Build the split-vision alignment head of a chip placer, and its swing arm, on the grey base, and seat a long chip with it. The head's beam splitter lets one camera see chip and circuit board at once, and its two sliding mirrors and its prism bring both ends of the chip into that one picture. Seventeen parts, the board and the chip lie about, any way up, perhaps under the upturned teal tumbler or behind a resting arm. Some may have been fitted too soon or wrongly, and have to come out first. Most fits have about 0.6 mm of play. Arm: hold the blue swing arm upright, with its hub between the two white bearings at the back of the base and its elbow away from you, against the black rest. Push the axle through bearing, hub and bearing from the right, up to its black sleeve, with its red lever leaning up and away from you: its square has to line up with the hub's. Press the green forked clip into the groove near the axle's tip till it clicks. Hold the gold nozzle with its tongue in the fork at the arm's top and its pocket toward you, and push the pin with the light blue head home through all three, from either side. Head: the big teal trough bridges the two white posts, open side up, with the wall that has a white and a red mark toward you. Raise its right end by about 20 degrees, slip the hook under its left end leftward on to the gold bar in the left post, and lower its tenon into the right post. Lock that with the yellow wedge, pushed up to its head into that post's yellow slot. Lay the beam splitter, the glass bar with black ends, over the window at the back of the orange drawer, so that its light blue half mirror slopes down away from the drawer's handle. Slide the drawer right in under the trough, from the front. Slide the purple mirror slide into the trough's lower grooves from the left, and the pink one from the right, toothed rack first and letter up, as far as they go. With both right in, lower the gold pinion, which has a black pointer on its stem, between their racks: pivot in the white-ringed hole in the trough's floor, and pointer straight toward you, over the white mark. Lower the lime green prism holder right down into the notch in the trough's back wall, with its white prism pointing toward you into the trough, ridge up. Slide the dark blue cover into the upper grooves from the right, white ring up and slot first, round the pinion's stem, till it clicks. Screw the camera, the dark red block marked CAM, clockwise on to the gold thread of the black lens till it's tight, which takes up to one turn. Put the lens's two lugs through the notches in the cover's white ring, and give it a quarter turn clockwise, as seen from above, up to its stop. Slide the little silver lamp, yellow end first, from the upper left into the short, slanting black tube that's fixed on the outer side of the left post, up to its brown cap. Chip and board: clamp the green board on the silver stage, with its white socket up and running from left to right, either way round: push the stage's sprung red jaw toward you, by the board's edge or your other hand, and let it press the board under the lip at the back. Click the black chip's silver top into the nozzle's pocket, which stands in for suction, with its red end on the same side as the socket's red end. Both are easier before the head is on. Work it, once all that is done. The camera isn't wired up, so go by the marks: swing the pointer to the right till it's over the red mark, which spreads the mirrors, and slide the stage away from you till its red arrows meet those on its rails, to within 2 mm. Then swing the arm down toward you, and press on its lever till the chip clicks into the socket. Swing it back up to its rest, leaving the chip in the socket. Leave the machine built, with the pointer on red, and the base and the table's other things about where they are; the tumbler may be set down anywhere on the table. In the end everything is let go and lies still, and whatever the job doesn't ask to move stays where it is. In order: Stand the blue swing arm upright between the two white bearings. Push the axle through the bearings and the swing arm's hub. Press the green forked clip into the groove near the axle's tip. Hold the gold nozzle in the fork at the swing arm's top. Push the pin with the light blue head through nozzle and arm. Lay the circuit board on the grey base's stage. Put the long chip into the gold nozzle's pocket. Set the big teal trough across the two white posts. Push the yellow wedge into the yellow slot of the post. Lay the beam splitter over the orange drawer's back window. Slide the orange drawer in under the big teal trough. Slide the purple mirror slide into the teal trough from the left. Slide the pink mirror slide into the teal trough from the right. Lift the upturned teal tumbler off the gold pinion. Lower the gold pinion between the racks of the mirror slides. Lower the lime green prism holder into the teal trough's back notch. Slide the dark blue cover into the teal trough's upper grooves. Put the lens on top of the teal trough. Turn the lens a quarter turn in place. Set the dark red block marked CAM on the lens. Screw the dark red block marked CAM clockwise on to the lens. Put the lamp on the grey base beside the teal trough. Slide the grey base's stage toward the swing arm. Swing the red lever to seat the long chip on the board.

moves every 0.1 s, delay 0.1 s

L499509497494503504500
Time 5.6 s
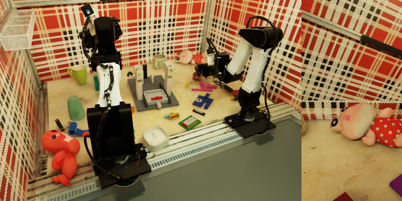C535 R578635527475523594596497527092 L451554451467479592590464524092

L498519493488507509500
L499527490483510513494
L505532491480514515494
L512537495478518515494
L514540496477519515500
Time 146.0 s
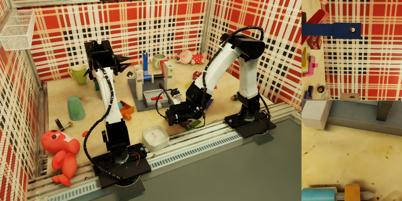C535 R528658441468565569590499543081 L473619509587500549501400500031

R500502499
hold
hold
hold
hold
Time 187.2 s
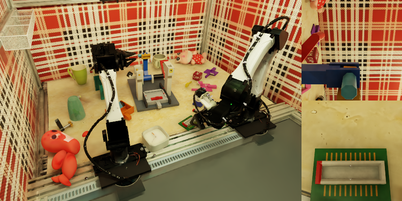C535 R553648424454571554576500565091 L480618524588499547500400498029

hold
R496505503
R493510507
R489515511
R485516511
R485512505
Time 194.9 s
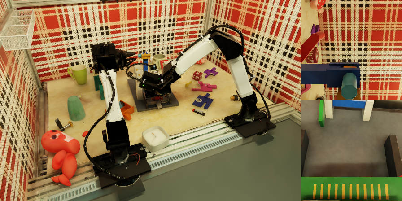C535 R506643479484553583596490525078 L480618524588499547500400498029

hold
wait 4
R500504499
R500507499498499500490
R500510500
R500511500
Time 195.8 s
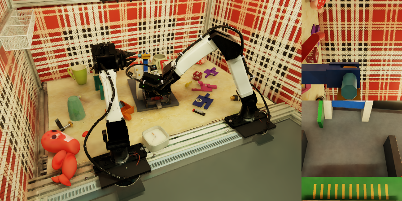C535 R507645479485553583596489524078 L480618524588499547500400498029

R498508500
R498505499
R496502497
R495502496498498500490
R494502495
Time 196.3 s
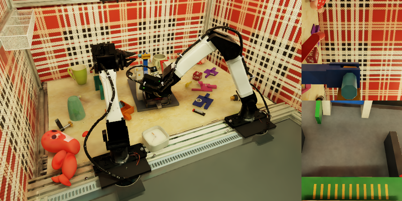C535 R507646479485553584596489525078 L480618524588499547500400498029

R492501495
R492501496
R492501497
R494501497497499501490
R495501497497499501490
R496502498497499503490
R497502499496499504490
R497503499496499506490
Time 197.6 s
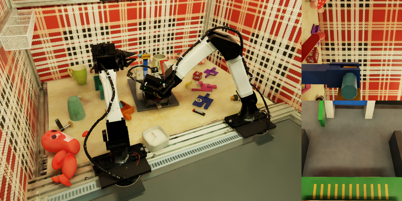C535 R506647479480551584597498524078 L480618524588499547500400498029

R499503497494498502490
R500503497494498501490
R500503497494498501490
R500502497495498501490
R500502497496499501490
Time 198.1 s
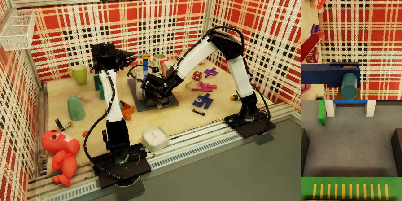C535 R506648480479553582597499525078 L480618524588499547500400498029

R500501496
R500501497
R500500498
hold
hold
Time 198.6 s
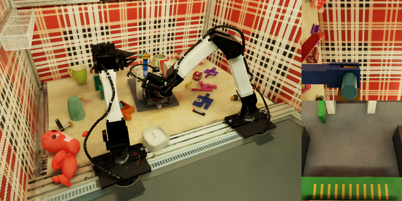C535 R506648479479555581597501525078 L480618524588499547500400498029

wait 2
R501501495
R502501491500499500490
R502503487499498499490
R502505486498498498490
R503506486498498498490
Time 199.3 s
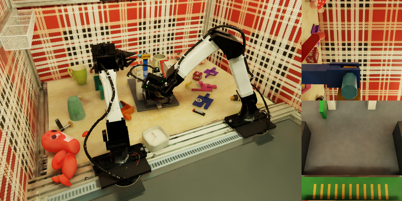C535 R506648478478556580597501526078 L480618524588499547500400498029

R502505489498498498490
R501506488498498498490
R502507486497497498490
R502508484496497497490
R502509484496497497490
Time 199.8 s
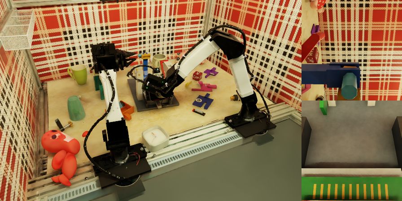C535 R507648476478556580597501526078 L480618524588499547500400498029

R502509486497497497490
R501509487497497497490
R501509488497497497490
R501508488497497497490
R501508488497497497490
R501509488497497497490
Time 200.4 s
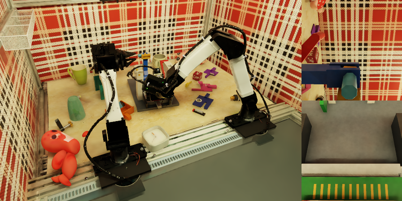C535 R507648475478556580597501526078 L480618524588499547500400498029

R500508490497497497490
R500508491497497497490
R500508493497497497490
R500508493497497497490
R500508493497497497490
R500508493497497497490
R499508493497497497490
R499508493497497497490
R500508493497497497490
R500508493497497497490
R500508493497497497490
R500508493497497497490
R500510495491497495490
R501512496484498493490
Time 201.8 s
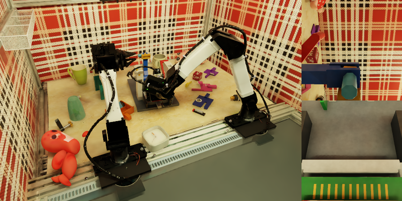C535 R507648474479557579597501526078 L480618524588499547500400498029

R501514496478498492490
R502515496475497491490
R501510499483498494490
R500505502490499497490
R499503505496499498490
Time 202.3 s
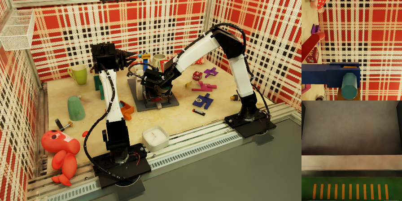C535 R507649475482572567597501525078 L480618524588499547500400498029

R499501507498500499490
R498500510499500500490
R498500510
R498500510
R498500509
R497500508
R497500507
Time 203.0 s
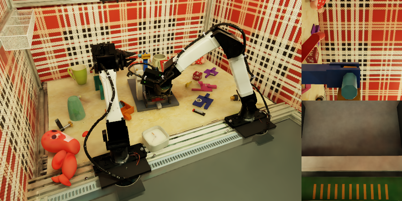C535 R507649475482572567597501525078 L480618524588499547500400498029

R498500506
R499500504
R499500502
hold
hold
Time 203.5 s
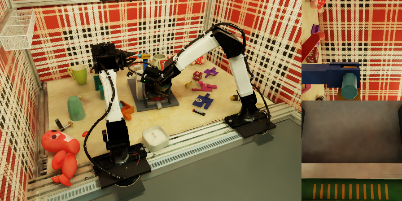C535 R507649477482573566597501526078 L480618524588499547500400498029

R500500500
R499500498498499500490
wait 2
R499500498
R499500498
R499500498
R499500498
R499500497500500500490
R499500497501500500490
R499500497501500501515
R499500499502500501515
R500500499502500501514
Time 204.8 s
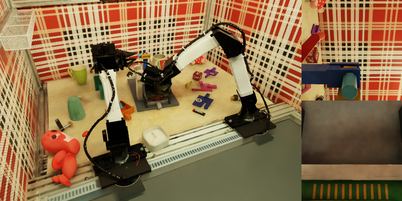C535 R506650476481574564596502526084 L480618524588499547500400498029

R502498503505501500500
R503498504505502500500
R503498504505502500500
R502498503504502500500
R502498503503502500500
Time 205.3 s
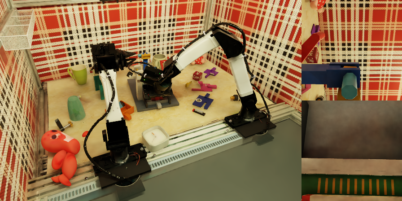C535 R506650476480575564596502527091 L480618524588499547500400498029

R502498503503502500500
R502498503503502500500
R502498503
R501498503
R501498504
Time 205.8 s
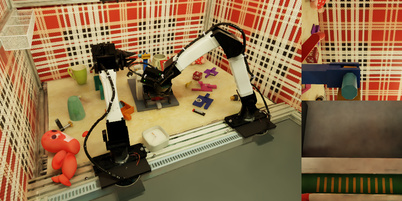C535 R506650476481574565596502527091 L480618524588499547500400498029

R501499504
R501499503
R501499503
R501499503
hold
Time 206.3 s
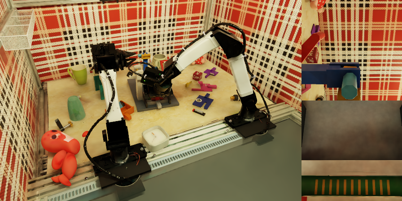C535 R507650476482573566597501526091 L480618524588499547500400498029

hold
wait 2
R502489489499499500500
R506478479
R516465465497492499500
R524451453495486499500
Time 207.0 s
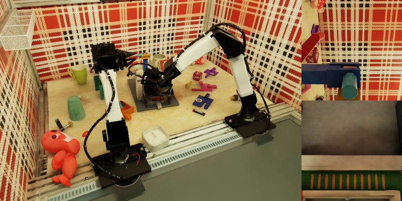C535 R508649474483573566596498527091 L480618524588499547500400498029

R531453458494484501500
R536465465494484500500
R540484472493485497500
R528494479494488496500
R526498481494487498500
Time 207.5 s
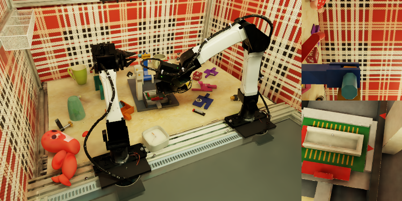C535 R523637460475576559590496543091 L480618524588499547500400498029

R528501483494486499500
R537504482493485499500
R523498484493488502500
R519498484493487503485
R522502483493486503485
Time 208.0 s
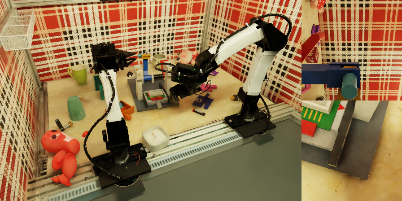C535 R536640457472580554584493553088 L480618524588499547500400498029

R532507482493484501491
R522503484493486502500
R520502485493486502485
R523505484493485502485
R530508483493485501492
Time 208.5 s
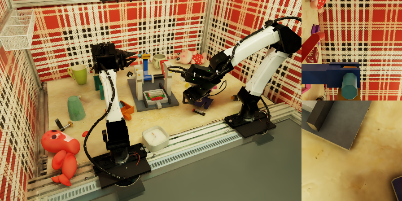C535 R548643453467583546576494564066 L480618524588499547500400498029

R523505484494487501500
R519503484494488500484
R517503485494488499484
R519503485494489499491
R516502486495490500500
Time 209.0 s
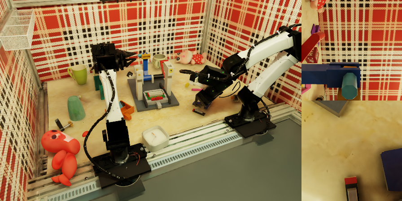C535 R558646450463584539568497573047 L480618524588499547500400498029

R514502487495491500500
R512503489495493499500
R510502489496493499500
R508502489496493500500
R508502489496493500500
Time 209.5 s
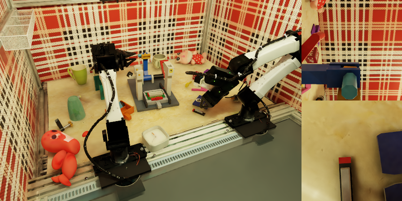C535 R564647448462586535563497578047 L480618524588499547500400498029

R508501490495494500500
R505500491496495500500
R503500491496496501500
R501500492496496501500
R500500493496497501500
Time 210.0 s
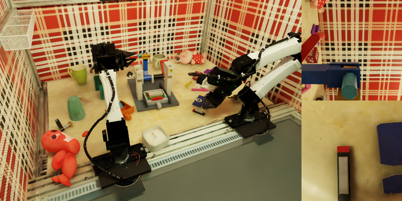C535 R566647447462586533560497580047 L480618524588499547500400498029

R499499493496497502500
R498499493496497502500
R498499494497498502500
R499500496
R499500497
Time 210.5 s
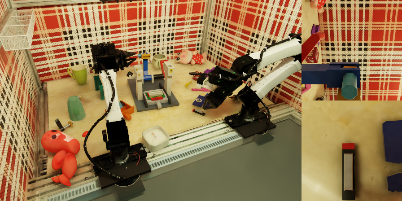C535 R566647446460586530559500581047 L480618524588499547500400498029

hold
hold
hold
hold
R496506503
R493512505502502501500
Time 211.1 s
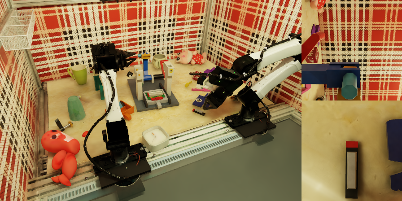C535 R566647445459587529558501581047 L480618524588499547500400498029

R490517507
R487518508
R487510507
R485507506501500504500
R485506504500499504500
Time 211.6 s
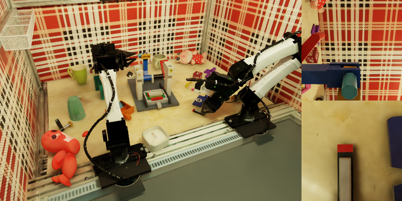C535 R565655447461587531559498580047 L480618524588499547500400498029

R487508505
R489507504
R490505503
R490505503
R491505504
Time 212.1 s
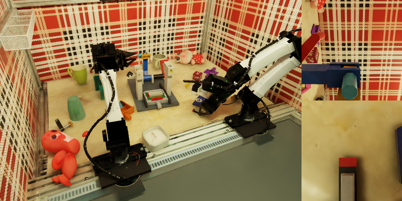C535 R562658449461587531559498581047 L480618524588499547500400498029

R491506504
R492505504
R493502502
R494500502
R495499502
